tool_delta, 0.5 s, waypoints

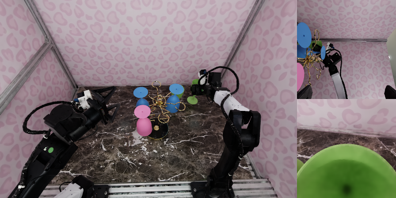R 321 679 653, -13 65 75, 99 2 16, 79. L -124 419 349, 62 1 79, 0 -100 1, 93. Camera 858, 0 77 64, 100 0 0

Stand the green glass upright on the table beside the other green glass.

R474501522499498499486 L500500500500500500501
